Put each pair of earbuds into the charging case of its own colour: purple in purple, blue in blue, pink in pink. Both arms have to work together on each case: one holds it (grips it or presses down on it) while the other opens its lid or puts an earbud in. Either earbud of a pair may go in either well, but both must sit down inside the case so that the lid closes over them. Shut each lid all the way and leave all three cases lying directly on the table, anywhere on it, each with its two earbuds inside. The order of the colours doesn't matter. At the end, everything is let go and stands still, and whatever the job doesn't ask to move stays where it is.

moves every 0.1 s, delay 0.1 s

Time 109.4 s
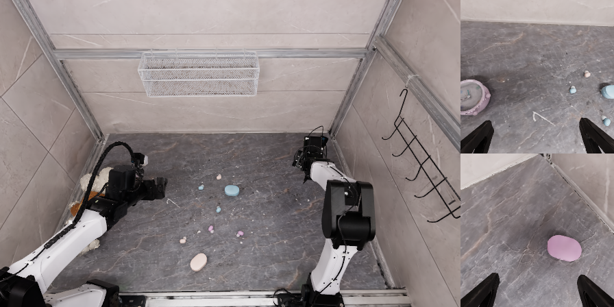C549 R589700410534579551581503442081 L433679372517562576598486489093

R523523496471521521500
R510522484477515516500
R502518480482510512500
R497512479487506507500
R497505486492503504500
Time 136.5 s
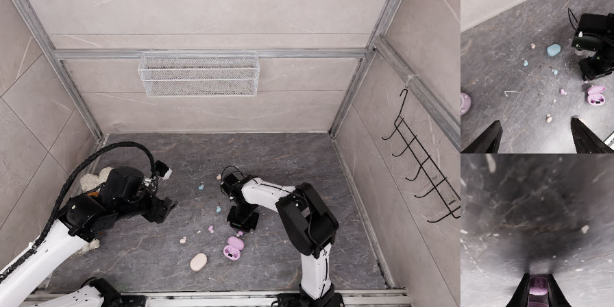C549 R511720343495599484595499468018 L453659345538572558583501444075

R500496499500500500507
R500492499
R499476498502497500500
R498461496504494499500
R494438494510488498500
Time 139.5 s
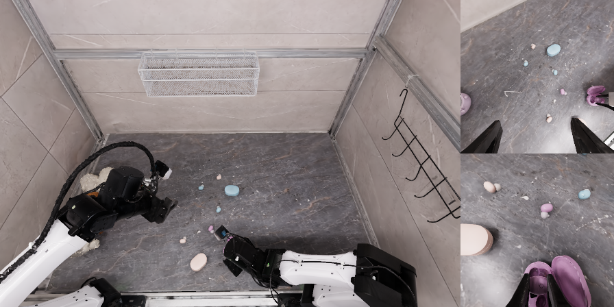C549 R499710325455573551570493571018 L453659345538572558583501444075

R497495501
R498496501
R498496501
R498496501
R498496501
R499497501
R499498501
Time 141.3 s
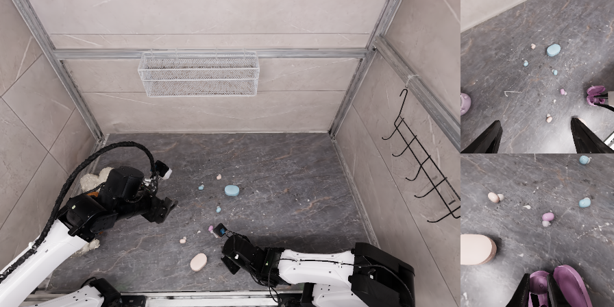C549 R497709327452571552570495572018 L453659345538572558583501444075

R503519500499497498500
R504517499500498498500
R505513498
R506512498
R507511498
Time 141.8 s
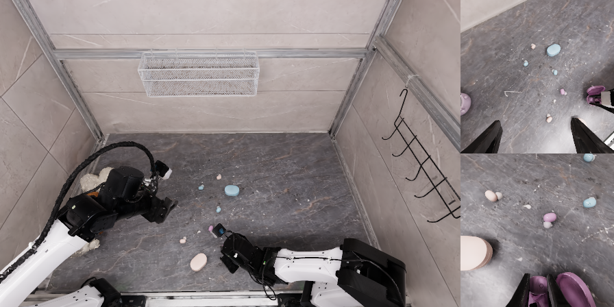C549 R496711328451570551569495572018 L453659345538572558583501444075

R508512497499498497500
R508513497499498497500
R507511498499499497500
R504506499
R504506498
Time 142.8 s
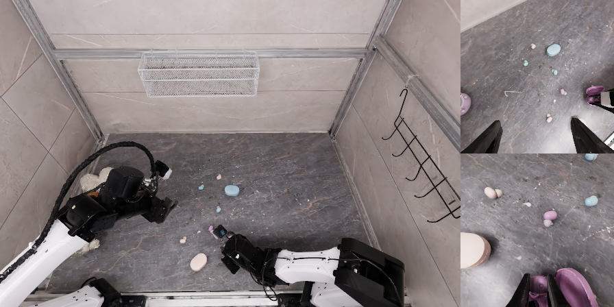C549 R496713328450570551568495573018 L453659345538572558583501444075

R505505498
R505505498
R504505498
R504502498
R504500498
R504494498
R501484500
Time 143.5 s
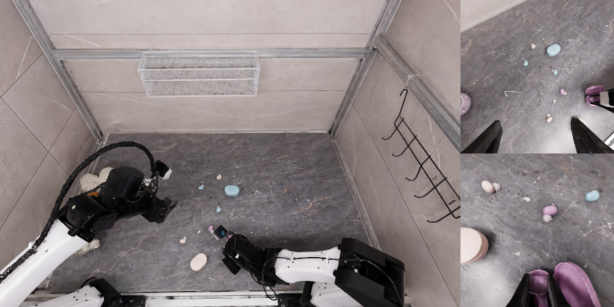C549 R499716326454574549567493573018 L453659345538572558583501444075

R493475503502500504500
R489473505503500506500
R484473507504500508500
R481473509505500510500
R480473510505500511500
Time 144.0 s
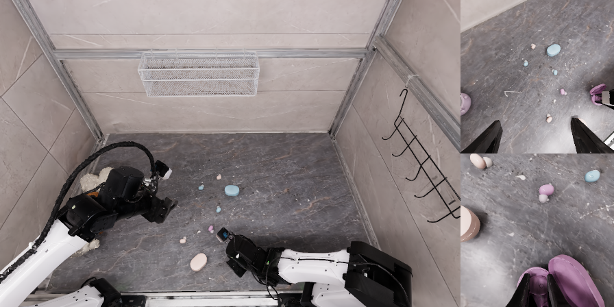C549 R503716325459578547567491574018 L453659345538572558583501444075

R479473510505500511500
R479473510505500511500
R479473509506500511500
R481475509505500510500
R485481507504500508500
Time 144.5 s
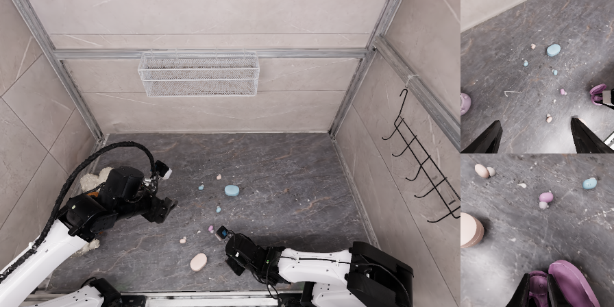C549 R500712326456576548567493574018 L453659345538572558583501444075

R489487504503500506500
R494494502502500504500
R497497501
hold
hold
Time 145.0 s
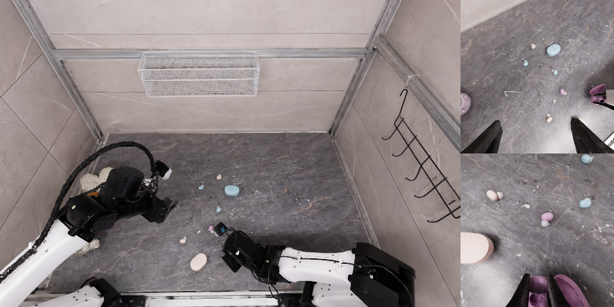C549 R497708327451571550568495573018 L453659345538572558583501444075

R502502499
R502502499
R502502499
R502503499
R502503500
R503503500
R502502500
R503503498500498499500
R504503498500496499500
R506502496500491499500
R507501495499487499500
R507502493499484499500
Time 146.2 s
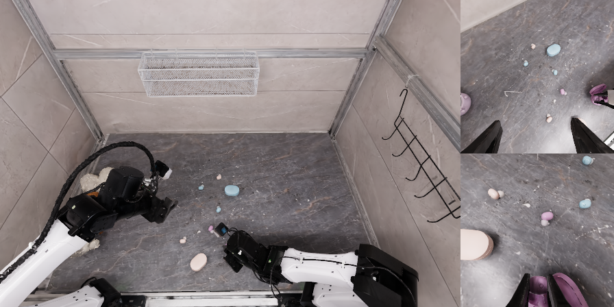C549 R498708327450571549565494576018 L453659345538572558583501444075

R507504490499481499500
R505508489498483498500
R503509489498485498500
R500508491498489499500
R500508492498493499500
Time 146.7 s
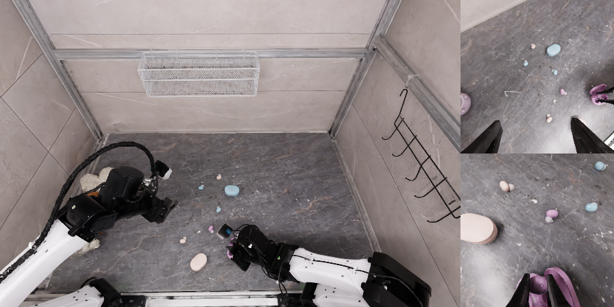C549 R501709326443571541553493585018 L453659345538572558583501444075

R500506495498496500500
R499503496498497500500
R499503497
R500503497
R500503498
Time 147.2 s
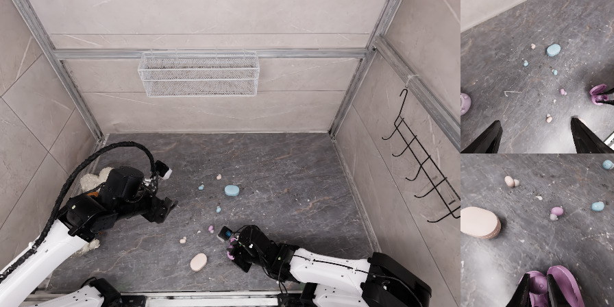C549 R501710326442571539550493586018 L453659345538572558583501444075

R500503498
R500503498
R501503498
R501503499
R501502500
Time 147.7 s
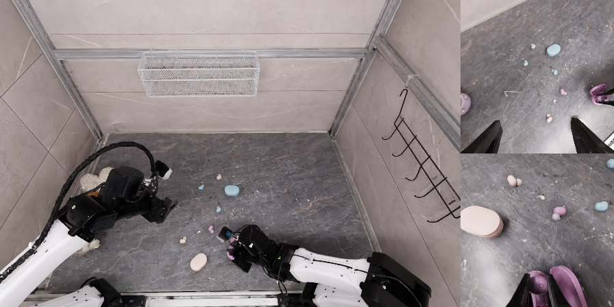C549 R501710325441572537549495587018 L453659345538572558583501444075

R501502500
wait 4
R500501500
R500503500
R500505500
R499505500501501501500
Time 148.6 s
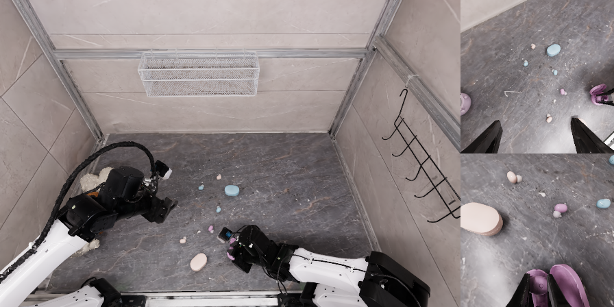C549 R502712325442573537549495587018 L453659345538572558583501444075

R498505501
R497503501
R497502502501502502500
R496500502
R497499503
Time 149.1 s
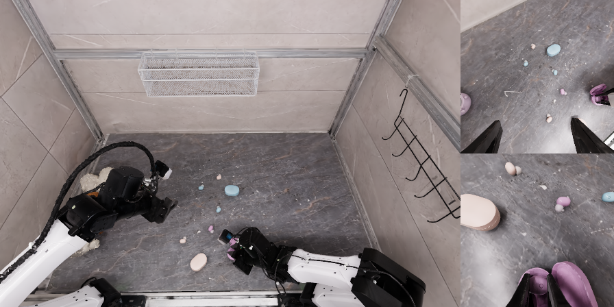C549 R502714324442573537549495587018 L453659345538572558583501444075

R498499503
R498498502
R498498501
R499498501
R499499501
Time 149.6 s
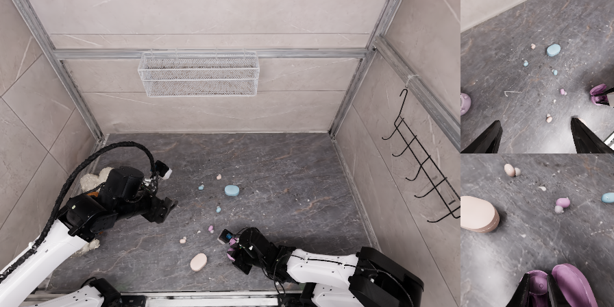C549 R502714325442572537550495587018 L453659345538572558583501444075

R499499501
hold
hold
hold
hold
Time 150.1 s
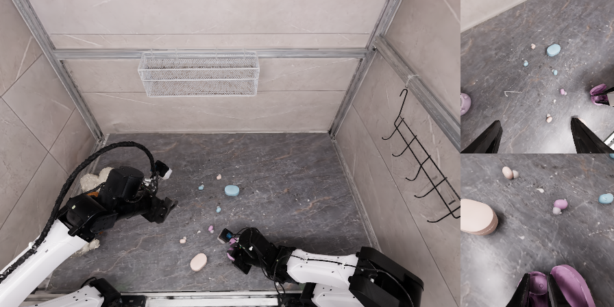C549 R501714325442572538551495586018 L453659345538572558583501444075

hold
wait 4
R500499500500500500514
R500499500500500500507
R499496500501500501500
R498493501502500502500
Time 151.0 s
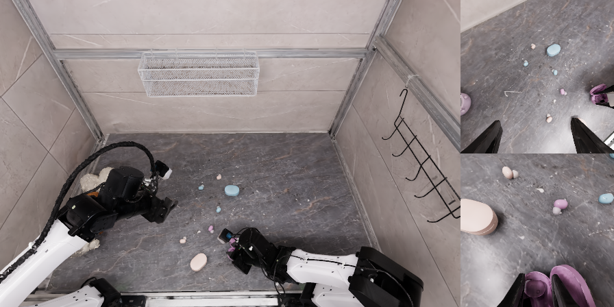C549 R501714325442572538551495586026 L453659345538572558583501444075

R496485501503500504500
R495477502504500505500
R490471506501500501500
R487470509497501495500
R480475520489501484506
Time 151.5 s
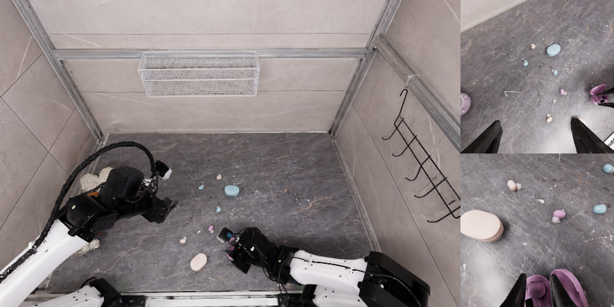C549 R499709326439569540550494586026 L453659345538572558583501444075

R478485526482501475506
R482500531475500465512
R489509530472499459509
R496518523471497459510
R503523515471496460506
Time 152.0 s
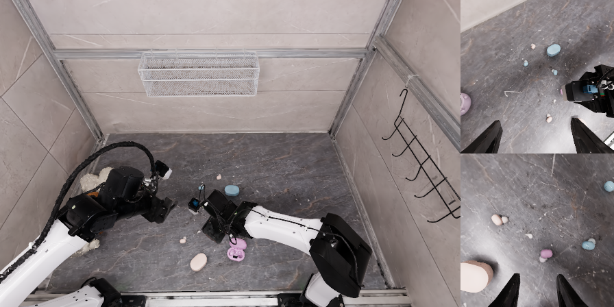C549 R480702344467591524550496586041 L453659345538572558583501444075

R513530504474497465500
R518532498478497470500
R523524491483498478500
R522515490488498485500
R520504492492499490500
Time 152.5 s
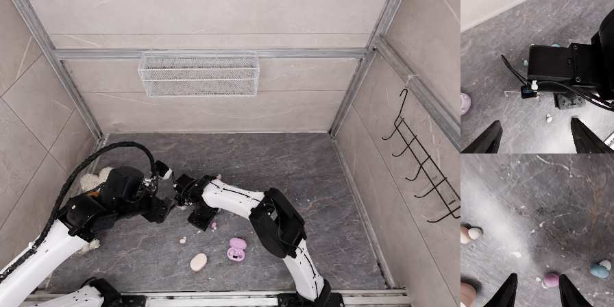C549 R478714348495600503548499588044 L453659345538572558583501444075

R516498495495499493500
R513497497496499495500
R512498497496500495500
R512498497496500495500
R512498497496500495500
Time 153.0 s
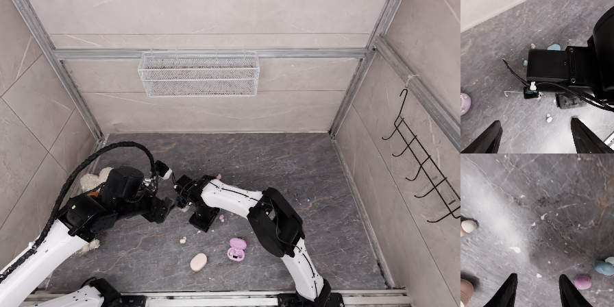C549 R480714347497600502547500588044 L453659345538572558583501444075

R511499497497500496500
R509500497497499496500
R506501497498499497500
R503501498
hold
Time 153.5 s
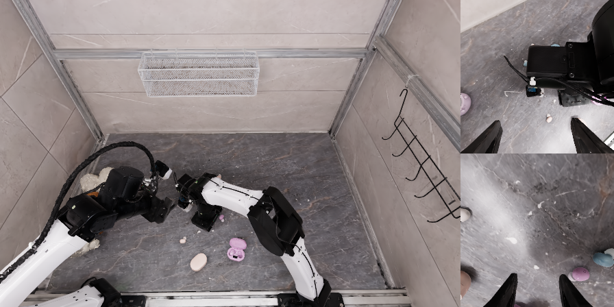C549 R482714347501600499547500588044 L453659345538572558583501444075

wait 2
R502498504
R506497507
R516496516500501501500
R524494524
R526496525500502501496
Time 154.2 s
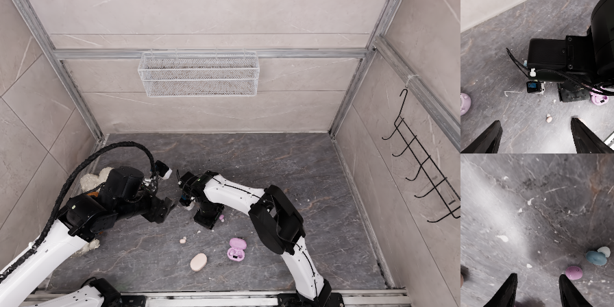C549 R486714352501600499548500588044 L453659345538572558583501444075

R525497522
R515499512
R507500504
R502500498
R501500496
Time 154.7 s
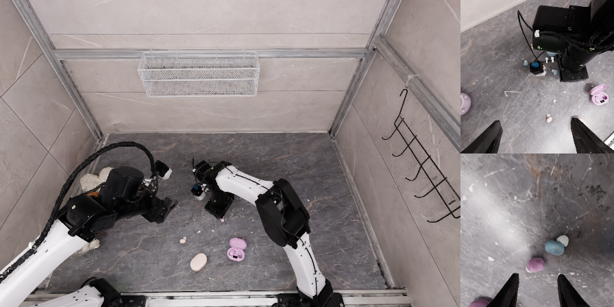C549 R493714358501600499550500587041 L453659345538572558583501444075

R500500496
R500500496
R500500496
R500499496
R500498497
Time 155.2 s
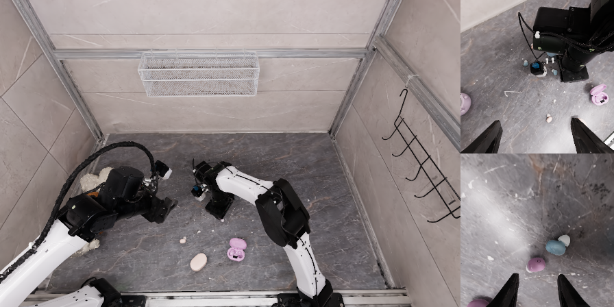C549 R493714358502600498549501587041 L453659345538572558583501444075

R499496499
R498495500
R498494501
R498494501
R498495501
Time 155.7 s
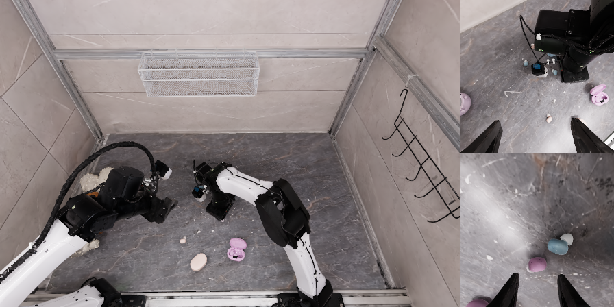C549 R494714358502600498549501587041 L453659345538572558583501444075

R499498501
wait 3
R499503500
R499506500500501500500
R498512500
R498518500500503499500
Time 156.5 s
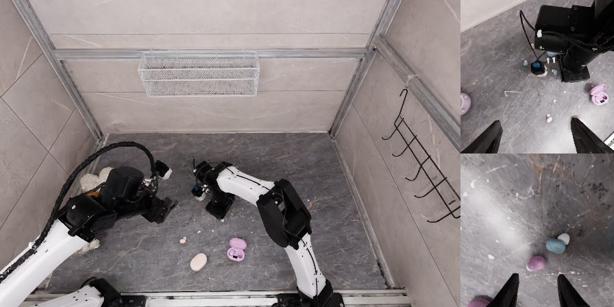C549 R493714358501600499549500587041 L453659345538572558583501444075

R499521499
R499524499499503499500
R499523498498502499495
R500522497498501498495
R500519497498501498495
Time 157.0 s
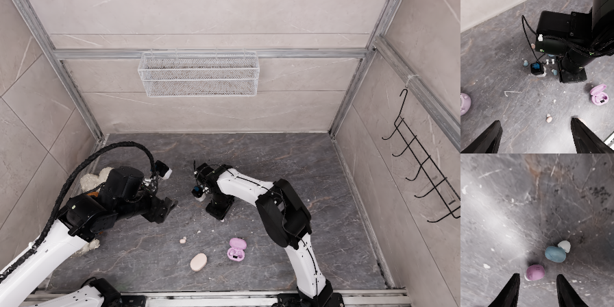C549 R493716359499600501550499586038 L453659345538572558583501444075

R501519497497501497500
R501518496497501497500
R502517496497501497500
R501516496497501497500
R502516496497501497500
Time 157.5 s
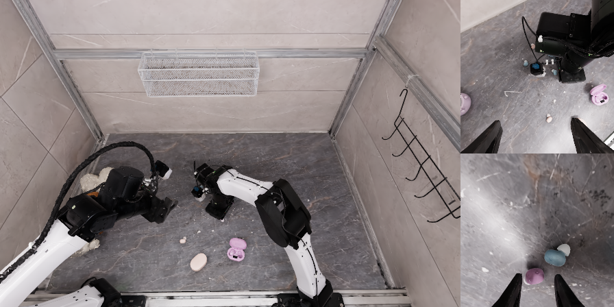C549 R492717359498600502550499586035 L453659345538572558583501444075

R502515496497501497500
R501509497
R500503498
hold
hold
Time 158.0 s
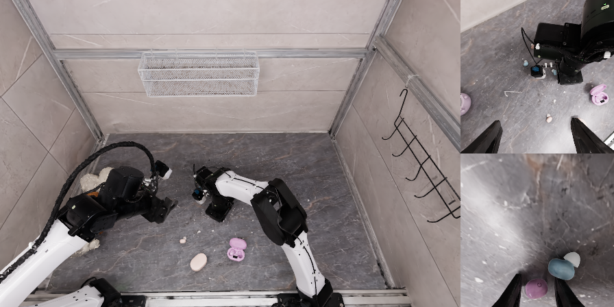C549 R493721358501600499551500586035 L453659345538572558583501444075

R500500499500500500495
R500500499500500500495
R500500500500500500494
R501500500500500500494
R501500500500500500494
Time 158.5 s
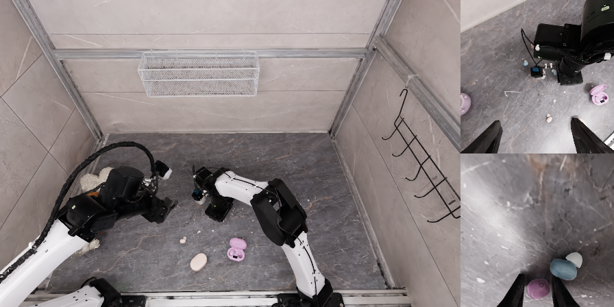C549 R492721358501600499551500586027 L453659345538572558583501444075

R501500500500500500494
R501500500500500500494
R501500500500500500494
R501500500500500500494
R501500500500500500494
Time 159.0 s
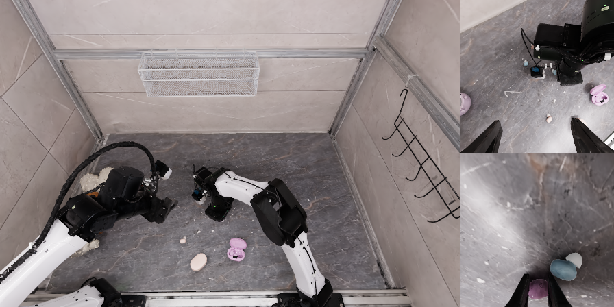C549 R492721358501600499551500586019 L453659345538572558583501444075

R501500500500500500495
R501500500500500500507
R501498500
R501495500
R502486499
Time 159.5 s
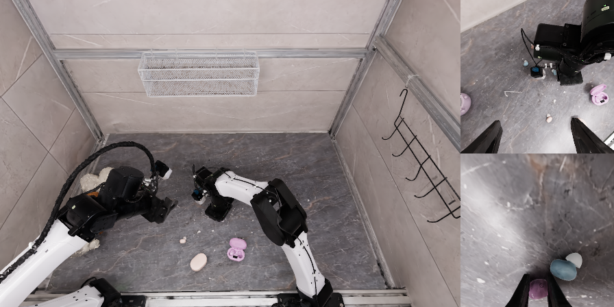C549 R492721358501600499551500586019 L453659345538572558583501444075

R502477497501499501500
R504459492504498505500
R505441488507496508500
R507428478513492515500
R507426472517489521500
R510444459520484528500
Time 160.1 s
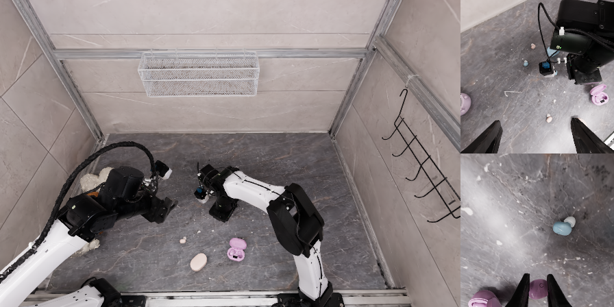C549 R498706350493600506548498588019 L453659345538572558583501444075

R508460456524481534500
R506477454525479540500
R499482458527477544500
R491489469525478543500
R486493477523479541500
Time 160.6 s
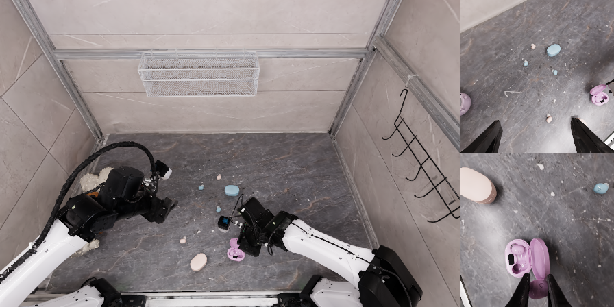C549 R511705324453586520529494596019 L453659345538572558583501444075

R482497491519483533500
R482499499516487527500
R480490509514490520500
R480483514513493516500
R481477516512495513500
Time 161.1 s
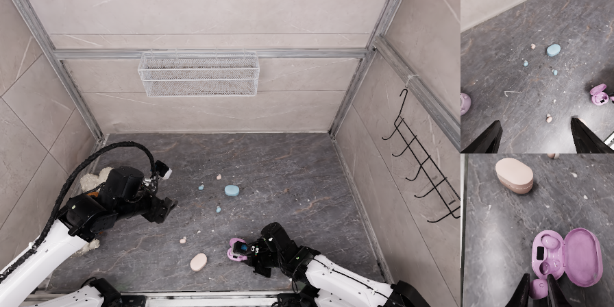C549 R512714318433572519519492598019 L453659345538572558583501444075

R484477513510497511500
R488480511508498509500
R490482509506498507500
R491483509506498506500
R491483509506498506500
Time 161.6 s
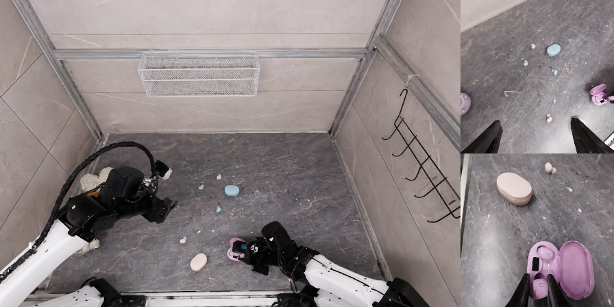C549 R510712320429567520517488598019 L453659345538572558583501444075

R492484508505499505500
R493486507504499504500
R494489506503500503500
R496491505503500503500
R497494503
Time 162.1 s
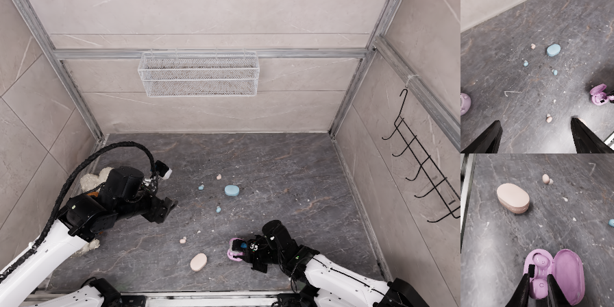C549 R508709321426563522516485598019 L453659345538572558583501444075

R499497502
hold
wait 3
R501502500
R501503501
R501507502
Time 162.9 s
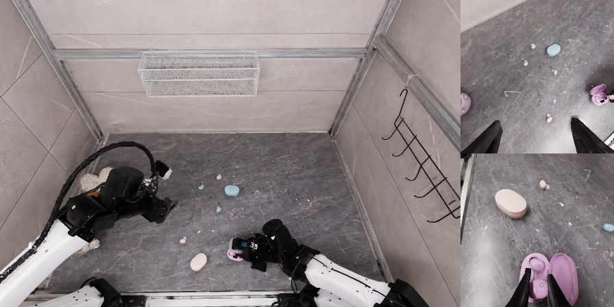C549 R507708322425562523517484597019 L453659345538572558583501444075

R501510502
R502512501
R502513499
R503513497
R503514494
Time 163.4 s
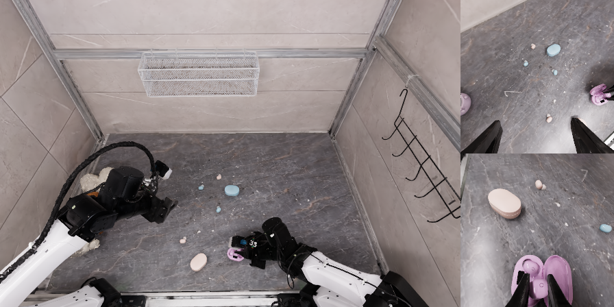C549 R507709324425561524517483597019 L453659345538572558583501444075

R504513494
R504512494498500498500
R505512493497500498500
R505512492497500498500
R505512492497500497500
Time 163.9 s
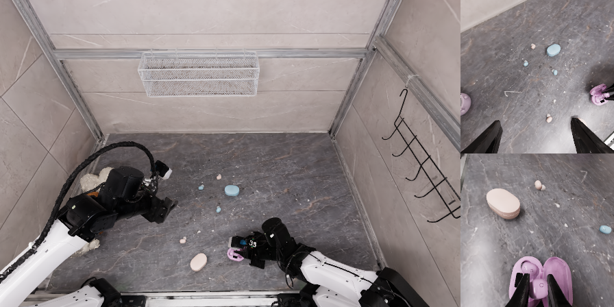C549 R506709325424560524517482597019 L453659345538572558583501444075

R506512492497500497500
R505510493497500498500
R504508495
R502505497
R500502499
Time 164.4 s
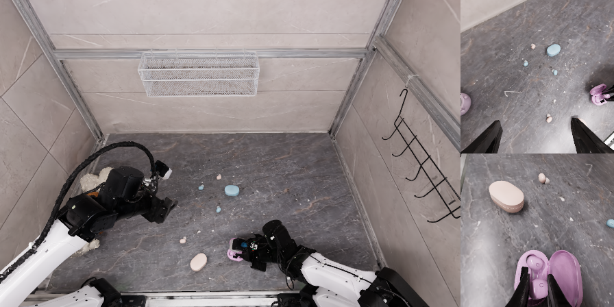C549 R508712323425562523517484597019 L453659345538572558583501444075

hold
hold
hold
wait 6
R500498500500500500514
R500498500500500500506
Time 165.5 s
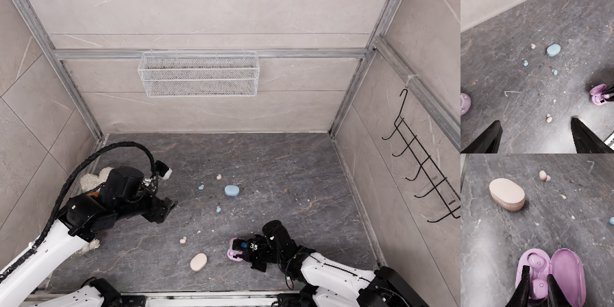C549 R508713323426563523517485597021 L453659345538572558583501444075

R500493500
R499487499
R499477498500500497504
R498470497499501494500
R499475498496504482518
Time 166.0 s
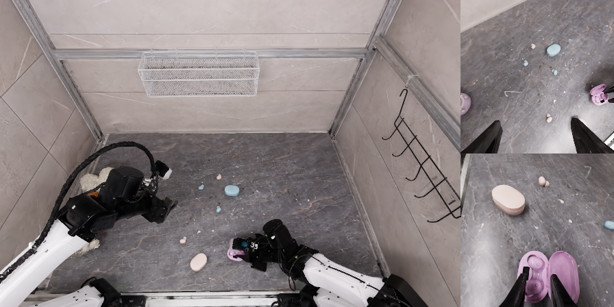C549 R507708323425562523517484597027 L453659345538572558583501444075

R503486499493507470516
R508504502489511456531
R515515506488515446523
R522521506488516442530
R526518506490516443519
